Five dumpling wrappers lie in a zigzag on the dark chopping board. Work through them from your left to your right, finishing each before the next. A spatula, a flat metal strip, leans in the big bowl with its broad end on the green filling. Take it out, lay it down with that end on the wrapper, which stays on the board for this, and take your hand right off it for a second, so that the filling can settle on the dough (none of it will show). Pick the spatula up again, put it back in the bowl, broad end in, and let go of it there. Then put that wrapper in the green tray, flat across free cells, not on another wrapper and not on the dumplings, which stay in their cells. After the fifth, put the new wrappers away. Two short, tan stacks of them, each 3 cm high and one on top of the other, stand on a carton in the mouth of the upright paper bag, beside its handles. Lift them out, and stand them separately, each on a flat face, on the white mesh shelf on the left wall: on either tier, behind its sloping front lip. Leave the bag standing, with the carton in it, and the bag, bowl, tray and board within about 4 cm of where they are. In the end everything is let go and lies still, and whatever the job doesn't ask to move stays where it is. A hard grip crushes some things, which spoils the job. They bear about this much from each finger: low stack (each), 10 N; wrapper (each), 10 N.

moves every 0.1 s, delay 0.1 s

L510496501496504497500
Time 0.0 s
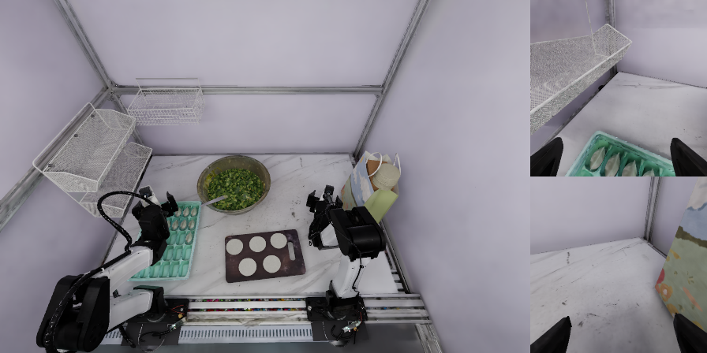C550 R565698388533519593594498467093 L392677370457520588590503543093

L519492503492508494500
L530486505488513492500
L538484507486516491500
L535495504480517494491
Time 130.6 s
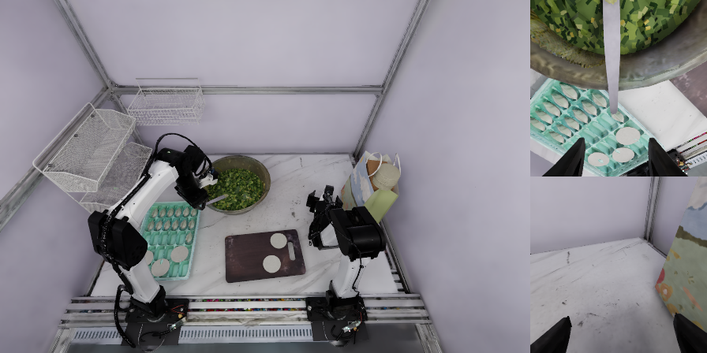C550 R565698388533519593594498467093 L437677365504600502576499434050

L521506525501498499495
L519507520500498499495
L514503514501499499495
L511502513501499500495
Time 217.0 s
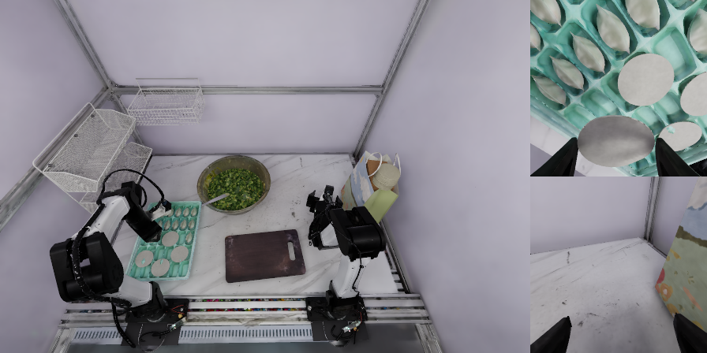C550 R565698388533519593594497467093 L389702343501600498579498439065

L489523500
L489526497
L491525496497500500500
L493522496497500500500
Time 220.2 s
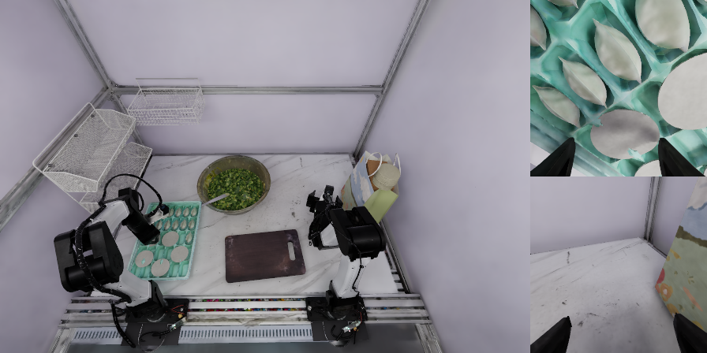C550 R565698388533519593594497467093 L383711346499600503578503438070

L501501494
L501502495
L501502495
L501502495
L501502495
L501502495
L501502495
L501502495
L501502495
L501502495
L501502495
R500492494498499501500 L502492495
R500483489496499501500 L502482495
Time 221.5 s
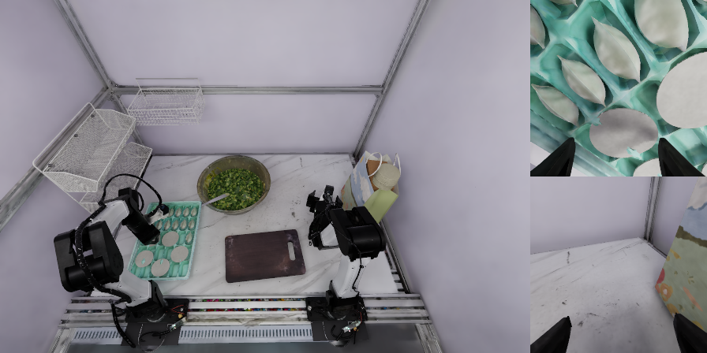C550 R565698388533519592594497467093 L383711346499600502579502438070

R499469479493498502500 L512470493500499498500
R498462473490497503500 L522460493503499498500
R498470469485496503500 L535463497509497496500
R498483468481496503500 L544465507517496496500
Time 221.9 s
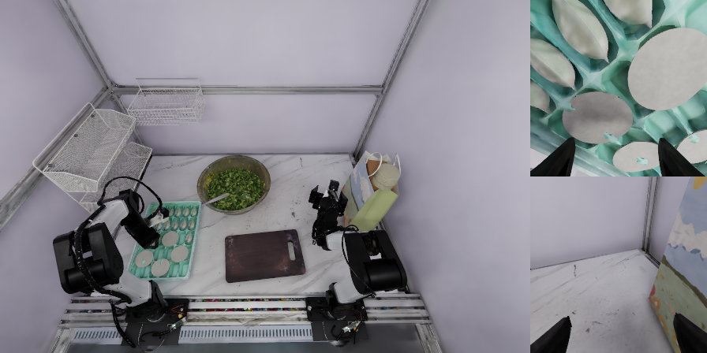C550 R565679381531517594595500469093 L389709333506599484580486442070

R499492472478496503500 L543463532530496498500
R500505480481497502500 L527460557538498502507
R500513488485498502500 L512462567538499504507
R499519493488499501500 L502466569536500504500
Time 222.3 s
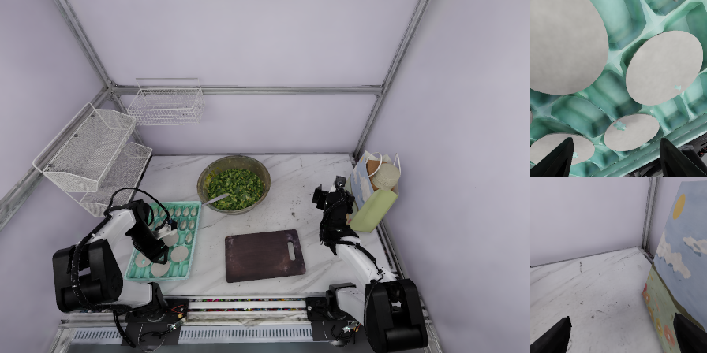C550 R564673375528528592596499471093 L399708324512597480583479449077

R499514496492499501500 L500467568535502505500
R500506499496500501500 L499467568535504505500
R500502500 L499467568535505505500
L497468567535504505500
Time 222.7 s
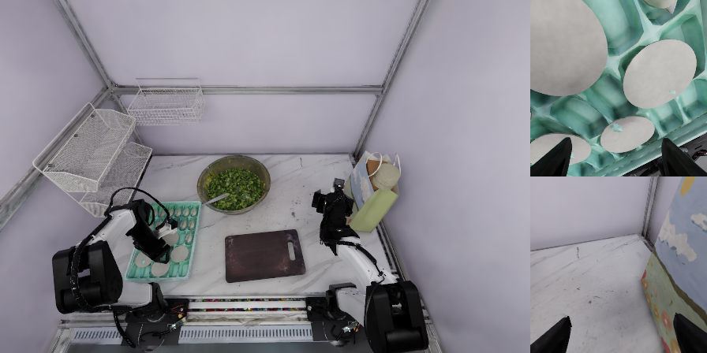C550 R564678374527535590596497472093 L401707325512598483583481448077

R500486493497499502500 L509469560536500503500
R500473485495498502500 L523474547533497501500
R500463478493498503500 L534480534529494498500
R500462473492497503493 L538487525525492495508
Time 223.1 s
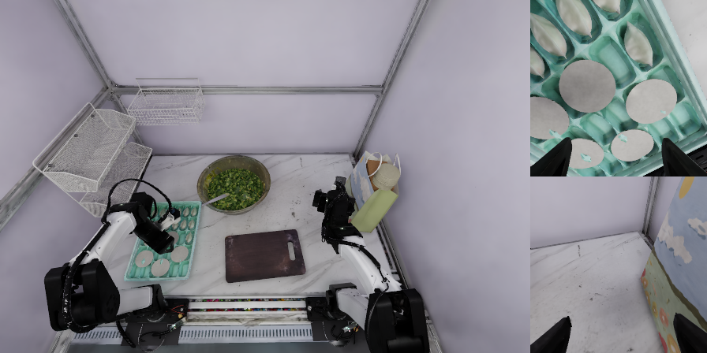C550 R564669371526537590596499473093 L407700333511599505583494444077

R500472470487497502493 L538489523523490494508
R500482468484497502500 L538487526523489493500
R501484468482497502500 L536485528523489493500
R505482467483496503500 L534484529523488493500
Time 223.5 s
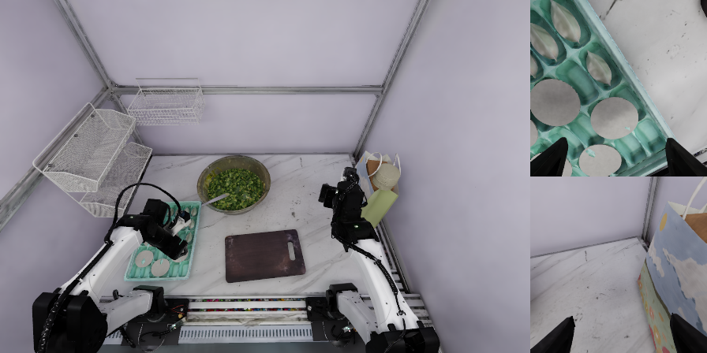C550 R564655364522543587597500475087 L420699330516598515585494447084

R506481468483496503500 L532484530523488493500
R513482470483495502493 L528483531523489494500
R517485473483494502493 L525483531522489494500
R521490477483494502500 L523482532522490494500
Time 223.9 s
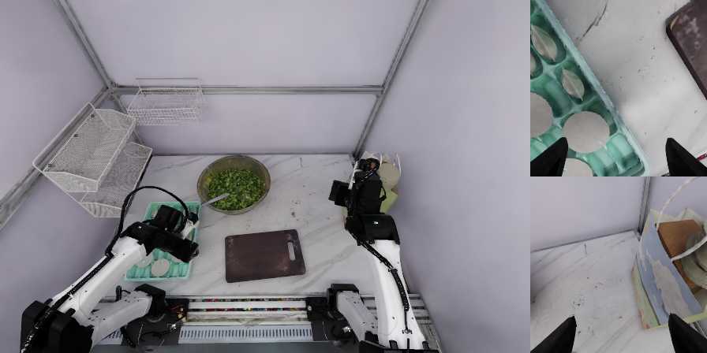C550 R571642357521552582597501474081 L429699329519595523587494451084

R523496482483492502500 L520482532521491494500
R524499487485490502500 L518482532520492494500
R523501491487490502500 L516481532520493494500
R521503495489489502500 L513482531518494495500
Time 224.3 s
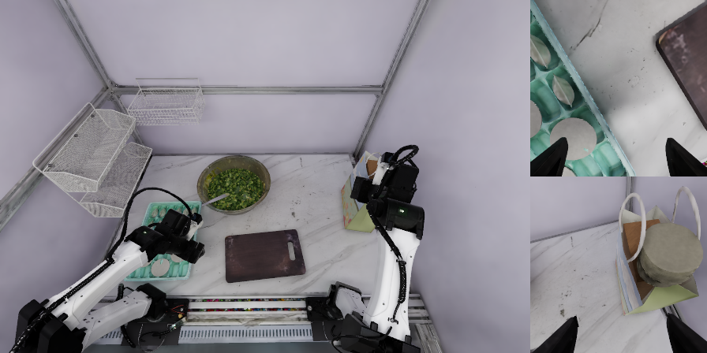C550 R584637352522563575596500472081 L433699329519594528589495455084

R517503497491489502500 L510482530518495495500
R515502499493490501500 L508482530517496496500
R506503499495490501500 L508483530516497496500
R503503499496491501500 L508483529516498496500
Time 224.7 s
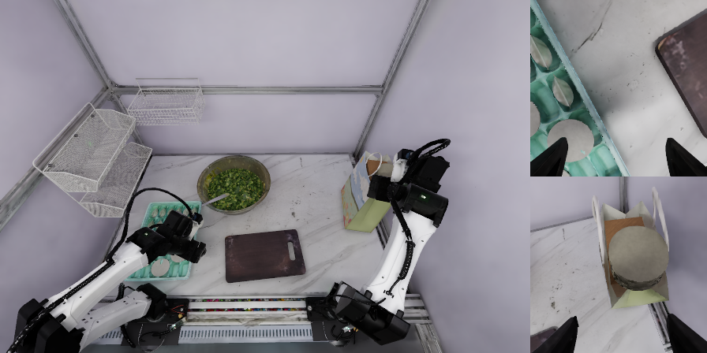C550 R592636352518568571597500476081 L434698329518594530591496458084

R503503499497493501500 L508483529516498496500
R506502500497494501500 L509483527515499496500
R505503501497495501500 L509485524513499496500
R504503501497495501500 L509488519510500496500
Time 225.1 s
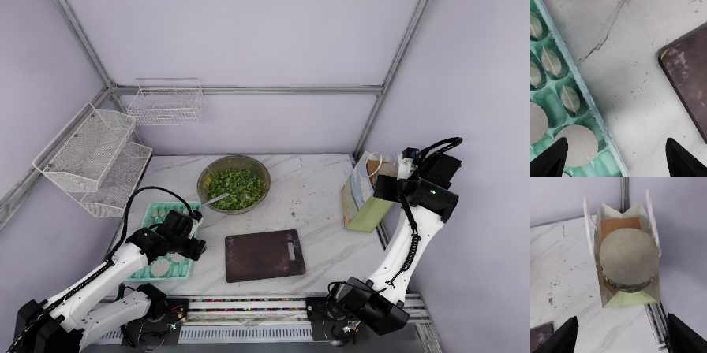C550 R596635352516569570598500479081 L434697333518591536591499459084

R503503500497495501500 L507490515508500496500
R503503500497496501500 L506492511506500496500
R504503500497496501500 L505494508504500497500
R502504500498496502500 L503497504
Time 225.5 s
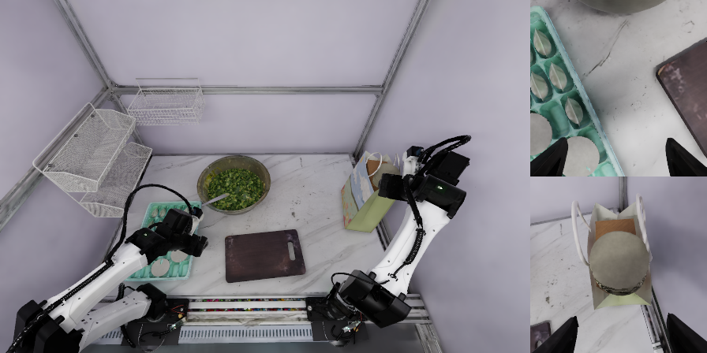C550 R598635352515570569598499480081 L435695336521588542591498459084

R499505500498496502500 L501499502
R496505500498496502500
R495504500499496501500
R496504500499497501500 L501501498
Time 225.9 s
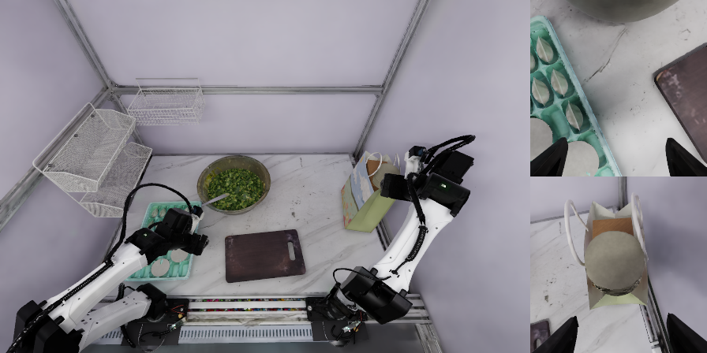C550 R599635352514571569598499480081 L436694337521588543591498459084

R496504500499497501500 L501501498
R496504500
R497504500
R498504500
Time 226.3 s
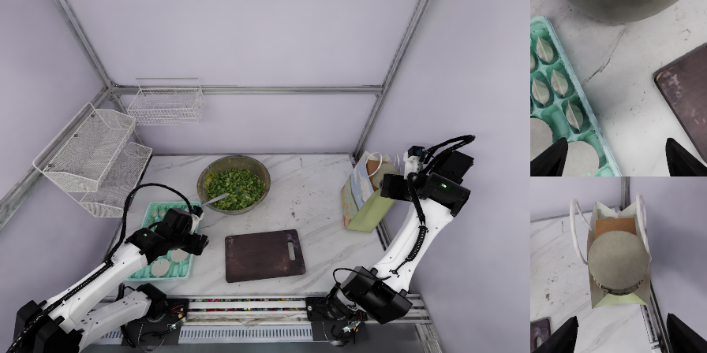C550 R598635352513571569598499482081 L436694337521588543591498459084

R499504500
R500503500
R500503500
R500502500
R500502500
hold
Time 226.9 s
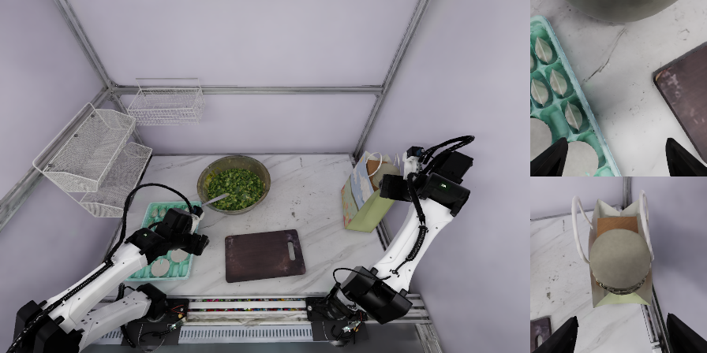C550 R598636352512571569599500483081 L436694337522588543591498459084

hold
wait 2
R503503511500495501500
R505506520500491501500
R507507529500489500500
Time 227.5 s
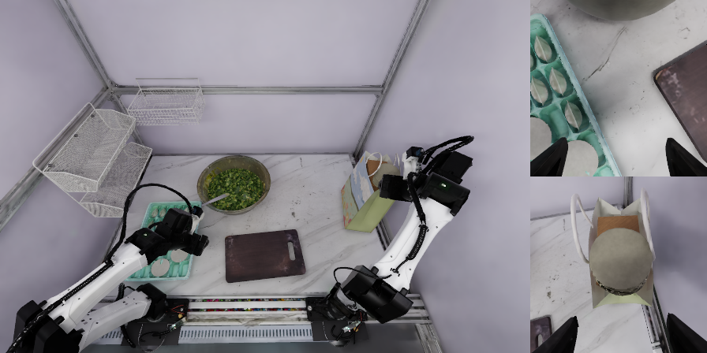C550 R599638354508573568599502486081 L436694336521588543591498459084

R506502533502490498500
R504493529504493496500
R502487525506495495500
R502485517506497496500
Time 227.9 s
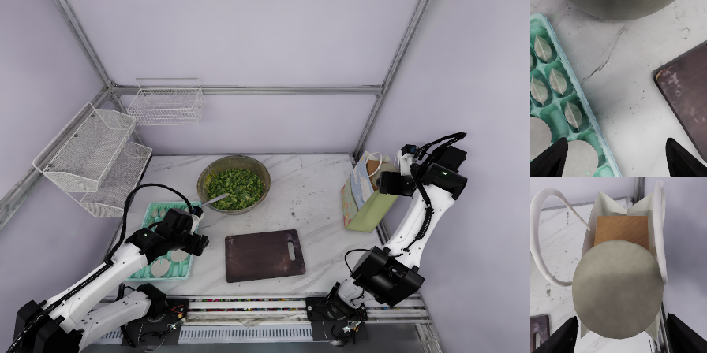C550 R601642361502575566600504493081 L436694336521588543591498459084

R502486510506498496500
R501487507505499497495
R501488506505499497495
R501489506504499497495
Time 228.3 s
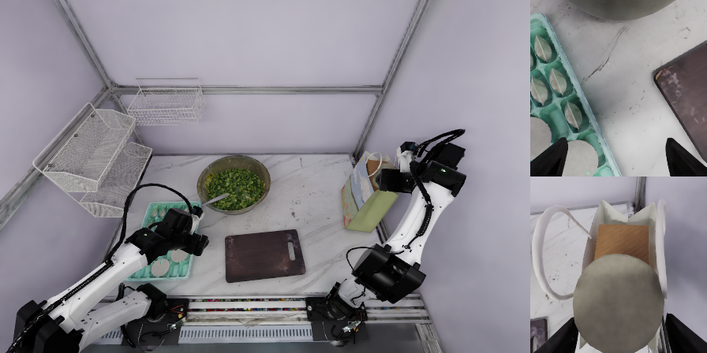C550 R601642362502574567600503493077 L436694336521588543591498459084

R501489506504499497495
R500490505504499497495
R500493504503499498495
R500496502501500499495
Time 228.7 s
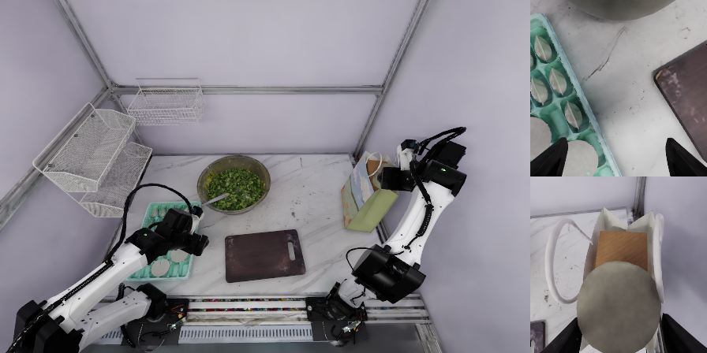C550 R601640364503572569600501494070 L436694336521588543591498459084

R501497501501500499495
R501498500501500499495
R501500500500501500495
R502500499500501500495
